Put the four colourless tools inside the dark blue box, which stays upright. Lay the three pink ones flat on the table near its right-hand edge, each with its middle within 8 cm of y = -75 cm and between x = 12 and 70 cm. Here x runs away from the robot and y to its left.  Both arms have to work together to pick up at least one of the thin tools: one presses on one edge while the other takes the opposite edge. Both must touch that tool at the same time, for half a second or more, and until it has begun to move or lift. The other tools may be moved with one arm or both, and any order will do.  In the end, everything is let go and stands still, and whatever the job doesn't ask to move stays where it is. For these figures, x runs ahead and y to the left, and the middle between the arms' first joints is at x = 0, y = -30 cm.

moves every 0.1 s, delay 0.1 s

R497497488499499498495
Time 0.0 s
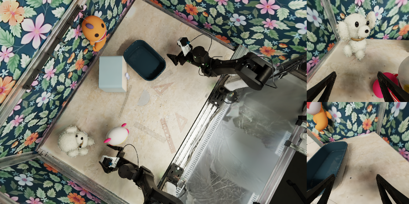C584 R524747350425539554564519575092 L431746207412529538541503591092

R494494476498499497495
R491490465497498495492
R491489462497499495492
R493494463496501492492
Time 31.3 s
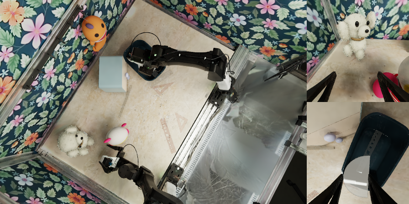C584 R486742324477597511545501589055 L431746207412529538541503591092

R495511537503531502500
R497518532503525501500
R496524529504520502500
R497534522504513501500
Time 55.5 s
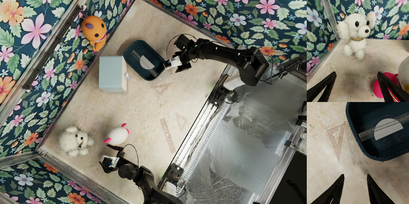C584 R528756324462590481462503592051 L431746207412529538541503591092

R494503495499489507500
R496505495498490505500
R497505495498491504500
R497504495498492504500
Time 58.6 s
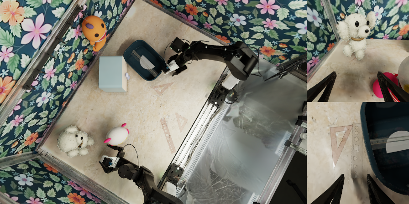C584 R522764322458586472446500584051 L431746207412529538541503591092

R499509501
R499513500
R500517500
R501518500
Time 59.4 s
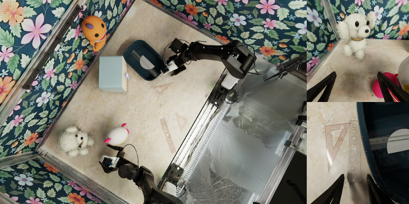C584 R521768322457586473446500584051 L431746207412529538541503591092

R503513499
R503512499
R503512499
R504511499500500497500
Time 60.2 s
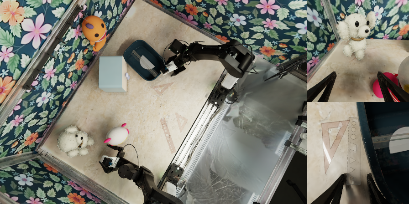C584 R521770322457586473446500584049 L431746207412529538541503591092

R504509499501500497492
R504508500501501497492
R505508501501501497492
R504508501501501497492
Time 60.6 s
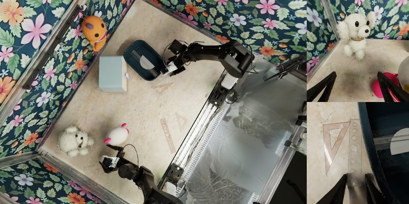C584 R520770321457586472446501584038 L431746207412529538541503591092

R504508502501500497492
R505508502502500497492
R505507502502500497492
R506508502502501497492
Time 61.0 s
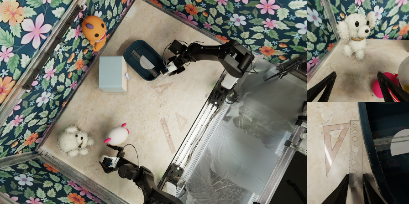C584 R520770321456585471446501584030 L431746207412529538541503591092

R506507503502501497495
R506507502502501497495
R506508502502501496506
R506508502502500496500
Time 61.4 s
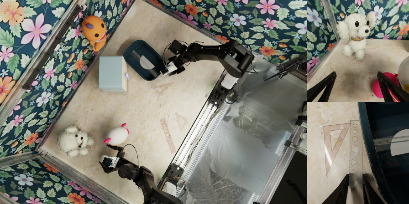C584 R520770321456585471446501584030 L431746207412529538541503591092

R506507503502500496500
R503493501502500497500
R500478500502501496500
R500479500502501496500
R499479502
R500482502
R499483502
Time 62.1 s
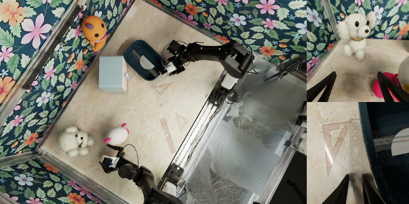C584 R520769321461588473446502584030 L431746207412529538541503591092

R497482502
R497482502
R496484502500500503500
R494487501500500504500
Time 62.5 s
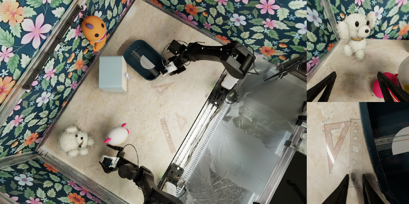C584 R522767321463589474447502585030 L431746207412529538541503591092

R502487492499500505500
R511486482499499504500
R510479478499503504500
R506477476498506502500
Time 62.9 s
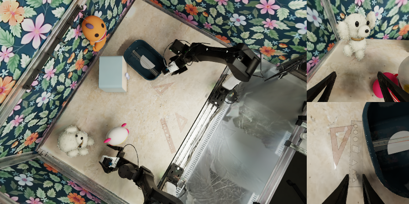C584 R524761319459588476447498585030 L431746207412529538541503591092

R501479471497512500500
R502484467496518498500
R503488463496522497500
R502489466497525497500
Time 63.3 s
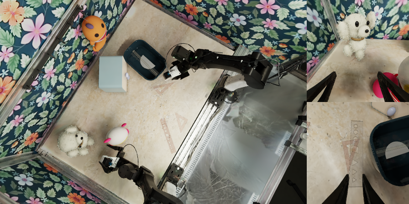C584 R523752307454586479455498589030 L431746207412529538541503591092

R498488470498528498500
R496487473498530498500
R493488479498532498500
R490488484499534499500
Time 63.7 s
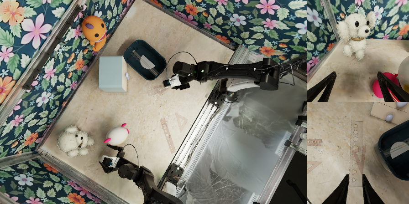C584 R522746295452587487474500597030 L431746207412529538541503591092

R482488496500535500500
R475486504501535502500
R470491518501535502500
R468498525501534501500
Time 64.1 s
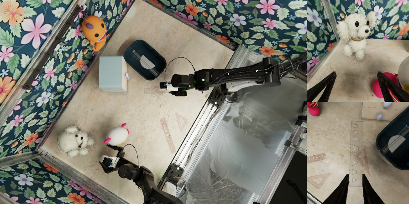C584 R517741292450587501503501600030 L431746207412529538541503591092

R467502531501531501500
R465503534502528501500
R465503537502527502500
R465504540502526502500
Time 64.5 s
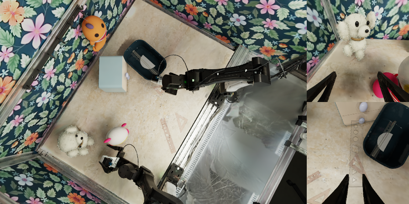C584 R507741299454587514529500596030 L431746207412529538541503591092

R468505540502526502500
R469507541503526502500
R470509541503527502500
R472511542503527501500
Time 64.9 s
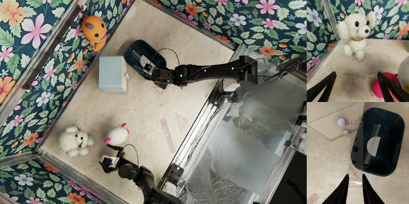C584 R498741310457587525551500586030 L431746207412529538541503591092

R476519538503524501500
R480527535503521501500
R488537525503515500500
R490539518503510502500
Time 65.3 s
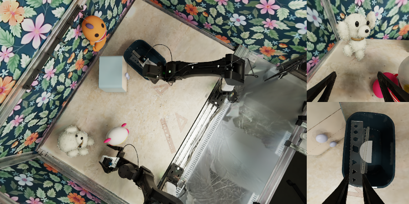C584 R493748318465588533567499574030 L431746207412529538541503591092

R491531513503506503500
R493530510503504503500
R494529510503503502500
R495529510503503502500
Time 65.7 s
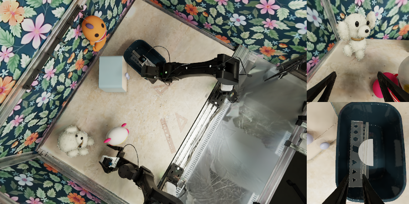C584 R491754319464587534569500573030 L431746207412529538541503591092

R497527509503503501500
R497523509503503501500
R497521509503503501500
R498521509503503501500
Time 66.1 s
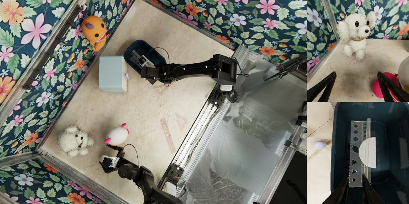C584 R491758319464587534569500572030 L431746207412529538541503591092

R499523509503503500500
R500523509503502500500
R501524508503502499500
R502523507503502498500
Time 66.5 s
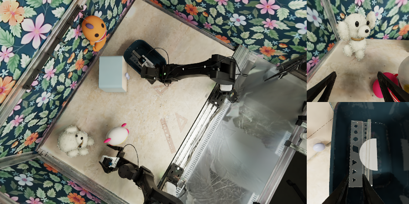C584 R489759320462586535570502572030 L431746207412529538541503591092

R503522505502502497500
R504522505502501497500
R505522504502501497500
R505522504502501497514
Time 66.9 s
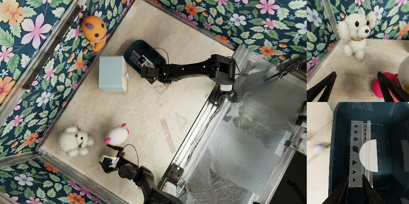C584 R489760321461585536570502572030 L431746207412529538541503591092

R505522504502501497514
R506520503501501496510
R507518503501501495500
R508516502500501495500
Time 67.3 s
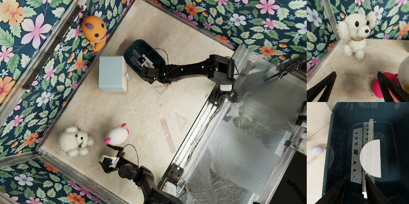C584 R488762321461584537571502571043 L431746207412529538541503591092

R509512502500500495500
R509511501500500496500
R509510501500500495500
R509510500500500495500
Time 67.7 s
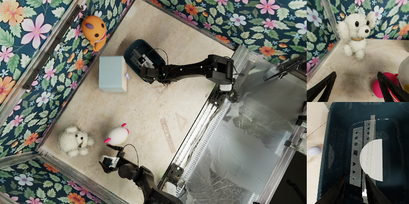C584 R488762322460584537571502570043 L431746207412529538541503591092

R510511500500500495500
R510511500500500495500
R510510500500500495500
R510510499500499494500
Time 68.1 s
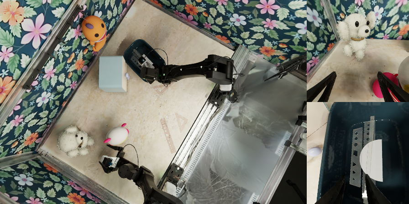C584 R488762322460584538571502570043 L431746207412529538541503591092

R510510499500499494500
R510510499500500494500
R510510499500500494500
R510510499500499494500
R510510499500499494500
R510510499500499494500
R510498499500499494500
R510486499500499494500
R509472499500499495500
R506458499500499497500
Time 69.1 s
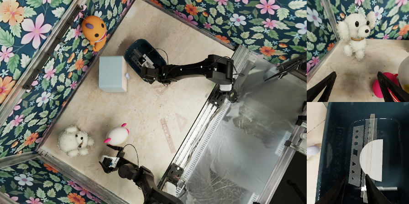C584 R490763322465586538571499570043 L431746207412529538541503591092

R504447497
R501437494500499504500
R502439491498493504511
R501444489497486504511
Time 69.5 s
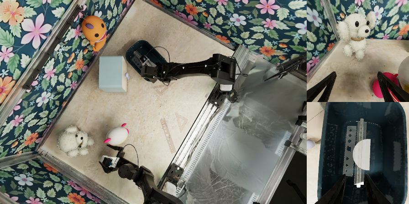C584 R495756322472589537571493570048 L431746207412529538541503591092

R504453485496480502506
R507459482495476501500
R512464479494475501500
R518467477494474501500
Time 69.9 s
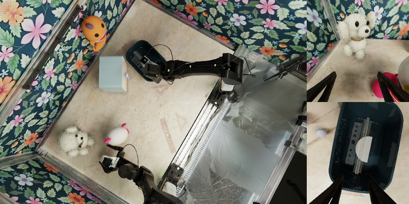C584 R499750317472592527555493583054 L431746207412529538541503591092

R519470477494474500500
R517471477494473500500
R510473482494473500500
R506475485494473499500
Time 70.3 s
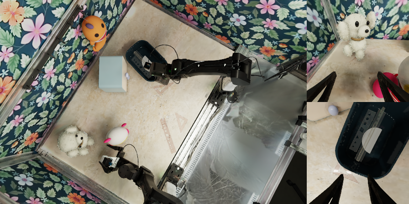C584 R508748311475596515533494594054 L431746207412529538541503591092

R504480488496472499500
R500481488497472499500
R499488487498472500500
R499494487499472499500
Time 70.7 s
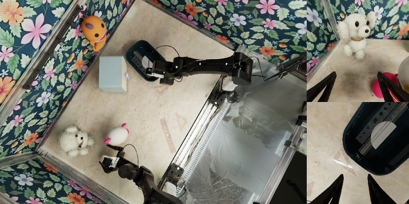C584 R512749309482598506508496600054 L431746207412529538541503591092

R503505486499472498500
R506510485499474498500
R504507487498480500500
R499504487498481502500
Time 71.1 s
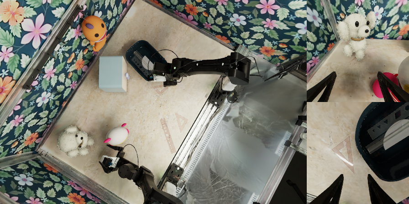C584 R518756307492600502486497599054 L431746207412529538541503591092

R493500487498482504500
R493501487498483503500
R491498489498487504500
R491496490498488504500
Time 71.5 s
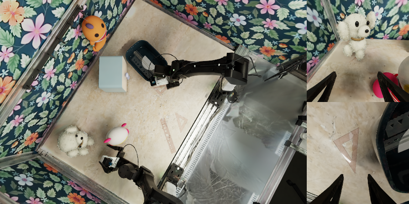C584 R520760305496600500472499596054 L431746207412529538541503591092

R490494490498489505500
R491495490498489505500
R491496490498490504500
R492496490498490504500
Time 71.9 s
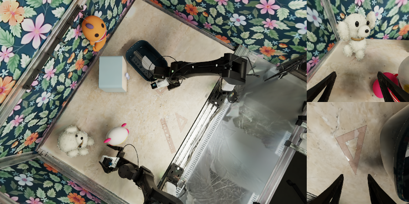C584 R522763304499600500463499593054 L431746207412529538541503591092

R491495491498490504500
R490493492498492505500
R488491493498495506500
R488489493498496506500
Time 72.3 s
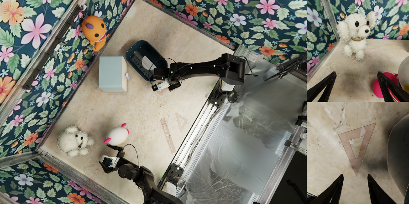C584 R522764303501600500458500591054 L431746207412529538541503591092

R488489493498497506500
R488489493498498506500
R488489493498498506500
R488489494498499506500
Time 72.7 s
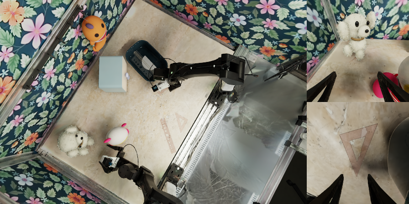C584 R522764303500600499456501590054 L431746207412529538541503591092

R489489496498499505500
R490489498499500505500
R492490500499500504500
R497493500
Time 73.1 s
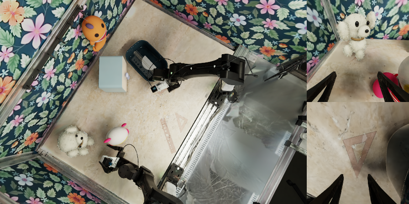C584 R520763302497600498456501590054 L431746207412529538541503591092

R499496500
hold
hold
hold
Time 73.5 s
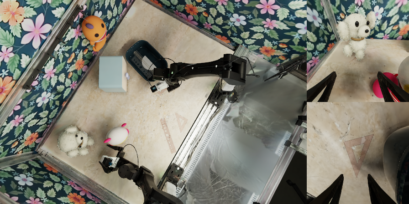C584 R519762301495600497455500589054 L431746207412529538541503591092

hold
R502509503
R504516504
R505522505
R506521504
R505521504
R503521503
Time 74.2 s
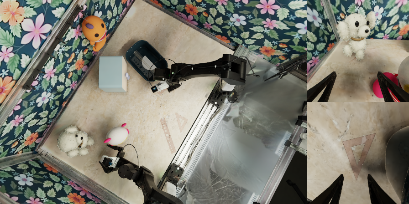C584 R519764302493600498455499589054 L431746207412529538541503591092

R505523502
R506523502500501497500
R506522502500502496500
R506522502500502496500
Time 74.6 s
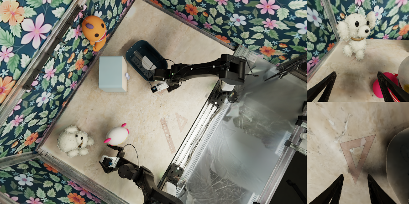C584 R519767302492600498455499589054 L431746207412529538541503591092

R506520502500501496500
R507519502500501496500
R508518502500501496500
R508517501500502496500
